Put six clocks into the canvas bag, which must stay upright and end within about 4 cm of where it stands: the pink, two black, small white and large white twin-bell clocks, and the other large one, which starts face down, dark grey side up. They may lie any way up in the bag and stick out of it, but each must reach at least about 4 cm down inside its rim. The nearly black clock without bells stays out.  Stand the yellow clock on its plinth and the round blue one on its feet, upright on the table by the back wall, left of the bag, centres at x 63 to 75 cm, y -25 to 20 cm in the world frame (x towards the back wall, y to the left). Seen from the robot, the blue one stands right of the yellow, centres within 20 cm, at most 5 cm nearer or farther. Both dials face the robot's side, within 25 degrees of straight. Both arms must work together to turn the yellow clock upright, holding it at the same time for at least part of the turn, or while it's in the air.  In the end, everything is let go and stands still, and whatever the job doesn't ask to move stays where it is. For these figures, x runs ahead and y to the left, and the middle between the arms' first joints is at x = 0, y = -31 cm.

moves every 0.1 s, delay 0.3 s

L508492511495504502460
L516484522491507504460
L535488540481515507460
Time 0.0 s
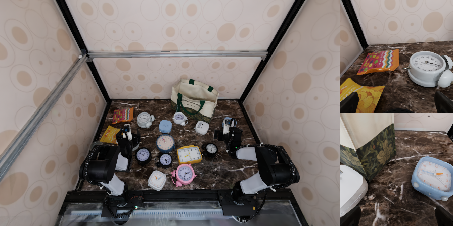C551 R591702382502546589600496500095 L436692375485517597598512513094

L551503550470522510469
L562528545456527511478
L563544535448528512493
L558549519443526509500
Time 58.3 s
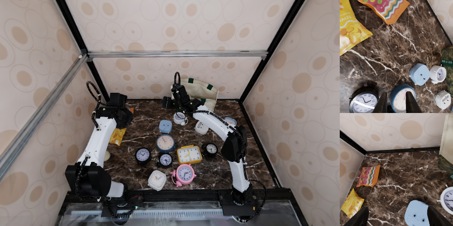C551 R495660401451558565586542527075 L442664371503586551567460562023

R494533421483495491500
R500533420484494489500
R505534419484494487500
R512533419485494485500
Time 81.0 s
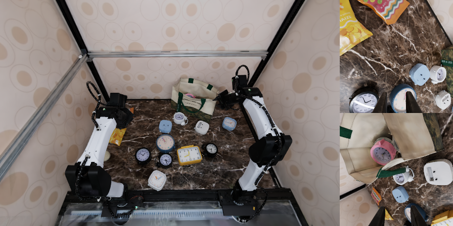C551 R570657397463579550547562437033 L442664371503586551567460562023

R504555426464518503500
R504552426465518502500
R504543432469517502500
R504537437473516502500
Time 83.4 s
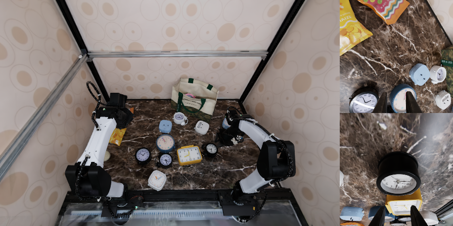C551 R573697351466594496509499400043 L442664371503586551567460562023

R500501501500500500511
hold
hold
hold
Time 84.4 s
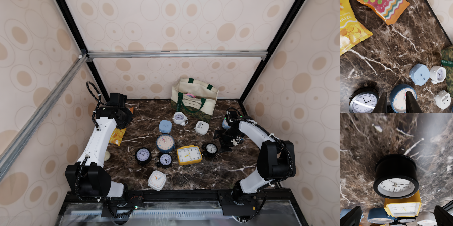C551 R574700349466594495508498400093 L442664371503586551567460562023

R491528507
R487528507
R486523507503501500500
R486519507
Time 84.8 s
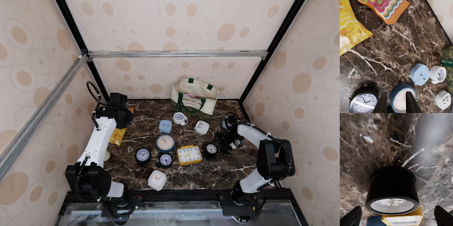C551 R574708348466594496506498400093 L442664371503586551567460562023

R489515507
R491514506
R493510505
R495507503
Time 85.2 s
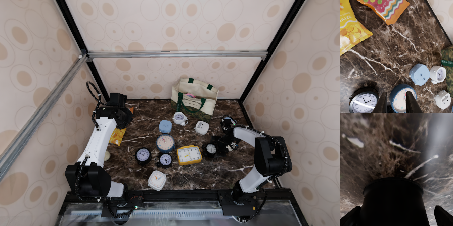C551 R571715349466594497506498400093 L442664371503586551567460562023

R496503503
R496503502
R497503501
R497503500
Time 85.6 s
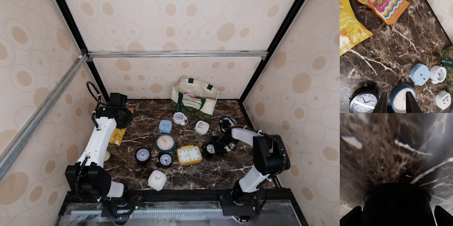C551 R570717350466594498505500400093 L442664371503586551567460562023

R498502500
R498501500
hold
hold
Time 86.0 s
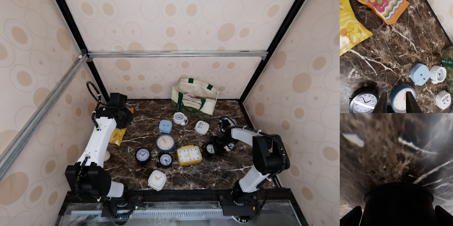C551 R569717350466594498505500400093 L442664371503586551567460562023

hold
hold
R501500500500500499460
R501500500500500500460
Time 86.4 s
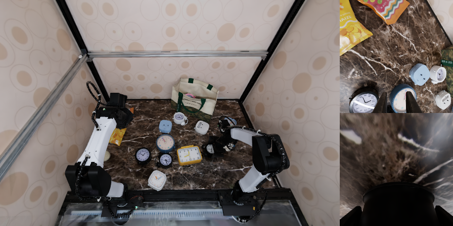C551 R569718350466594498505500400093 L442664371503586551567460562023

R501500500500500500460
R501500500500500500460
R501500500500500499460
hold
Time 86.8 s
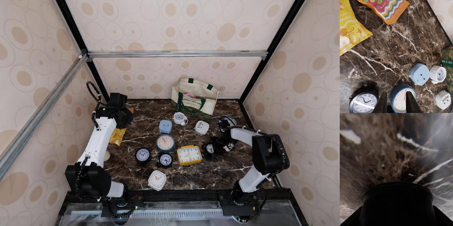C551 R569718350466594498505500400081 L442664371503586551567460562023

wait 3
R500483500501499500490
R499467500502499499490
R504445516508495496490
R507426535516492494490
R512416547523487491490
R515415546525483488490
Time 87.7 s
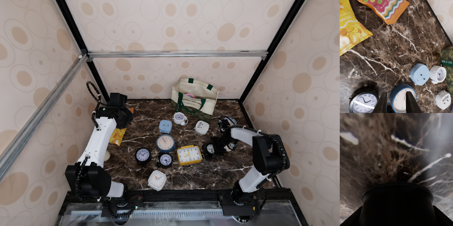C551 R569715349468595497505498400081 L442664371503586551567460562023

R517417540525480484490
R517416538526478482490
R515416539527476479490
R513415541528475477490
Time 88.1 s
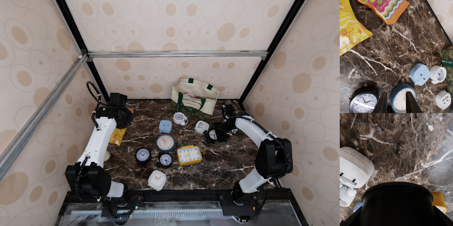C551 R571692365475596515516519403081 L442664371503586551567460562023

R510418545529473475490
R508422548529472473490
R504425554529471470490
R501424560531471467490
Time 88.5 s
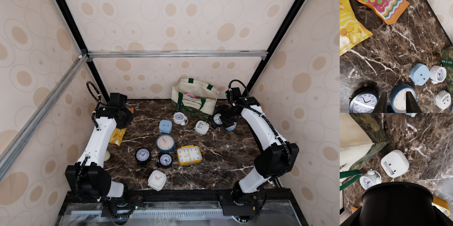C551 R575665379486592538541540418081 L442664371503586551567460562023

R495430568531471465490
R491436573532472464490
R487454577530474464490
R484467580530475464490
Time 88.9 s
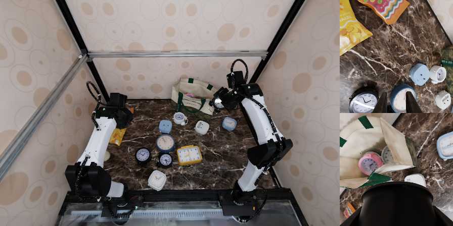C551 R574645396495581559571544445081 L442664371503586551567460562023

R483476579529478466490
R483475578530480469490
R485476573531484473490
R486475568531486477490
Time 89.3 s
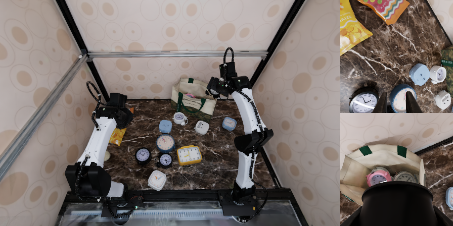C551 R569640418500568573594526476081 L442664371503586551567460562023

R490482552525491484490
R492488541520495490490
R494496527514499496490
R494501520509502501490
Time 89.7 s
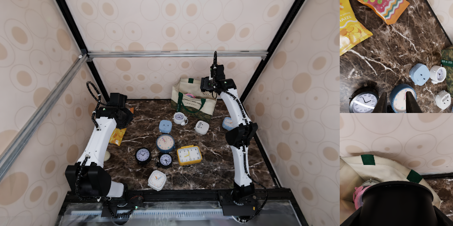C551 R564648437501558582600503497081 L442664371503586551567460562023

R494505516507503503490
R494504515506504505490
R495503514505504506490
R496503514505505506490
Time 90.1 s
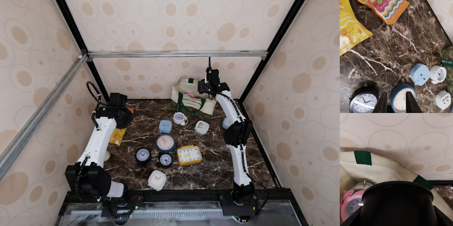C551 R562658443503558582600496500081 L442664371503586551567460562023

R496502513505505506490
R496498511505504505490
R497486511507503505490
R498477511509503504490
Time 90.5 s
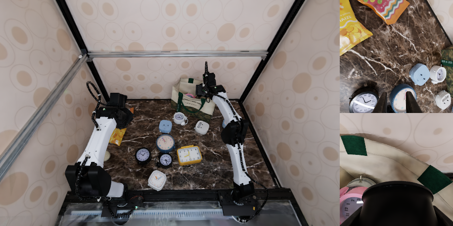C551 R561669445504563578600498497081 L442664371503586551567460562023

R498472510510502503490
R498470509511502503490
R498471509511501503490
R498472509510501503490
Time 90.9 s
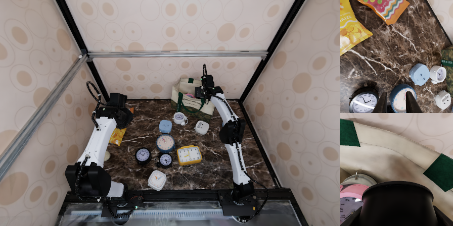C551 R561674445504566575600500495081 L442664371503586551567460562023

R499473508510501502490
R499474507509501502490
R499478506508501502490
R500482503505500501490
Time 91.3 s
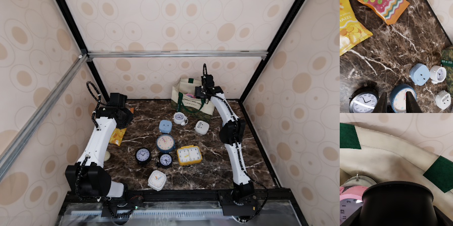C551 R561673446504565576600500494081 L442664371503586551567460562023

R500485501504500501490
R501488499
R501491498
R501494497
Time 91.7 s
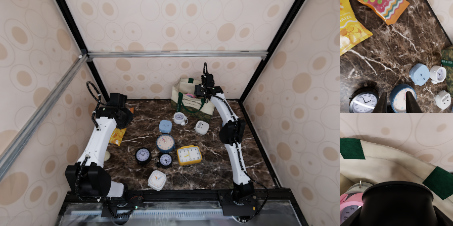C551 R560670448504561579600502493081 L442664371503586551567460562023

R500497498
R500502499
R500506500
R500506500
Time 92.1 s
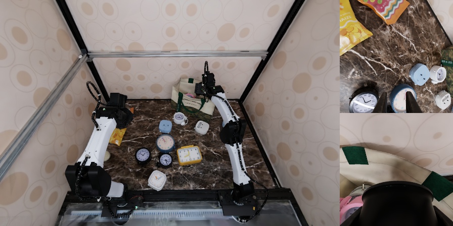C551 R560667448504558581600503493081 L442664371503586551567460562023

R500506500
R500506500
R500506500
R500506500
R500506500
R500506500
R500505500
R501508499497500499490
R501511499497500499490
R501513500497500499490
R502517501496500499490
R502519501496500499490
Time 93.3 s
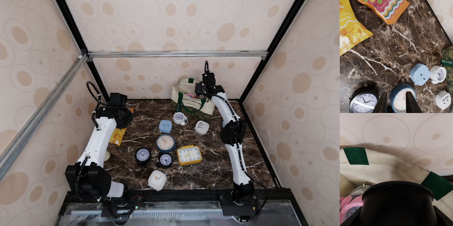C551 R560666447504558581600503493081 L442664371503586551567460562023

R503521501495500499490
R503523501495500499490
R503526501494499499490
R504528501494499499490
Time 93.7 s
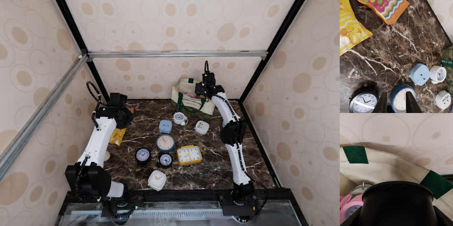C551 R561667447504559581600503493081 L442664371503586551567460562023

R504530501493499500490
R504531501493499500490
R503526502494499500490
R503527501494499500490
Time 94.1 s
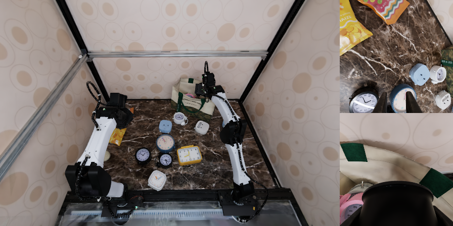C551 R561668446504561579600502493081 L442664371503586551567460562023

R503529501493499500490
R504529501493499500490
R505530501493500500490
R505528501494500500490
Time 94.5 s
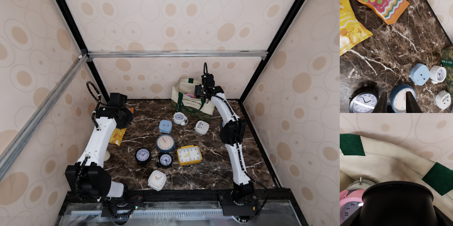C551 R560671446504563578600502494081 L442664371503586551567460562023

R505524501494500500490
R505521501495499500490
R505520502495499500490
R505518502496500500490
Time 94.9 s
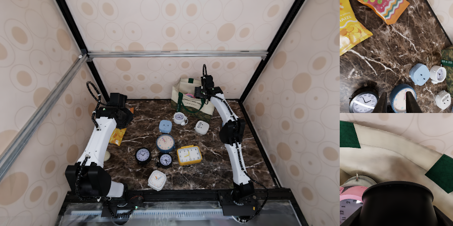C551 R560675446504565576600501494081 L442664371503586551567460562023

R504517502497500500490
R504516501497500500490
R504515501497500500490
R503511502
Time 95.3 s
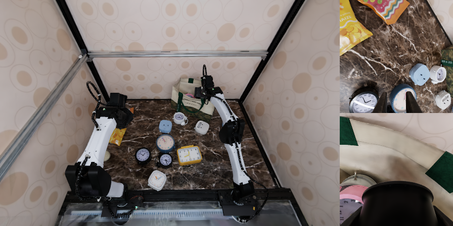C551 R561676446504566575600501494081 L442664371503586551567460562023

R502509502
R500507501
R499503501
hold
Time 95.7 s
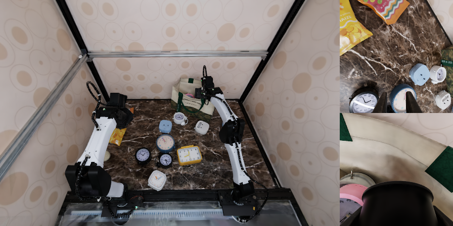C551 R562679446504568573600500494081 L442664371503586551567460562023

hold
R499499500500499500514
R499499500500499500513
R499499500500500500512
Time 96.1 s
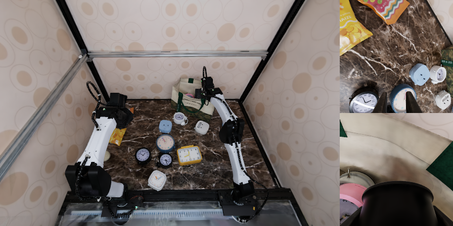C551 R562680446504569573600500494081 L442664371503586551567460562023

hold
R500502499
R501506498
R501509498
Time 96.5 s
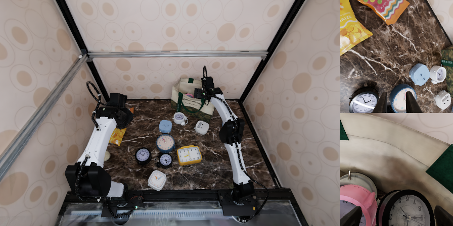C551 R562679447504567574600501494093 L442664371503586551567460562023

R501509497
R500486495502499500500
R500462494506498500500
R488433496515495500500
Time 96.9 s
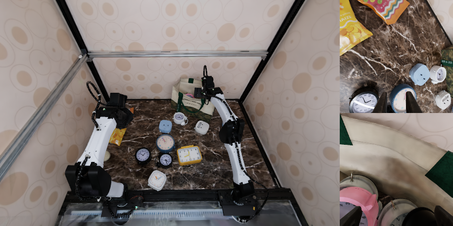C551 R562679447504567574600501494093 L442664371503586551567460562023

R476405498524493501500
R461394494528490501500
R447394488529488501500
R434413478524486500500
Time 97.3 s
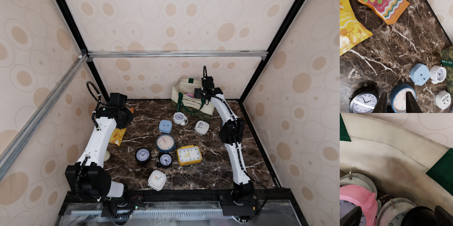C551 R562677447503566575600500495093 L442664371503586551567460562023

R429431471519485499500
R429460460511484497500
R431479451507484496500
R437494442502484495500
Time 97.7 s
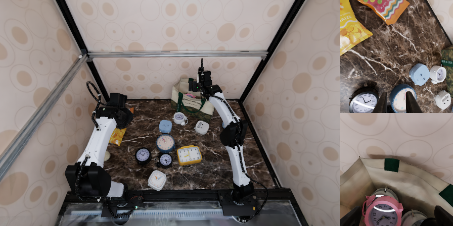C551 R545654443491548587600501509093 L442664371503586551567460562023

R442496440502484496500
R449498438500485496500
R454501436499485497500
R460505432497484496500
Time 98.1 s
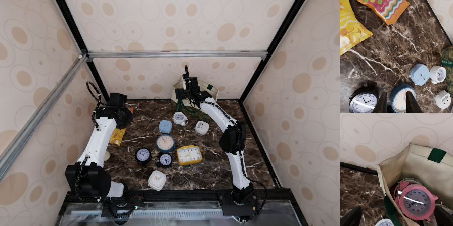C551 R521658427478552583596495529093 L442664371503586551567460562023

R464509429495484496500
R469512426494483495500
R473515423492483495500
R480519419490482494500
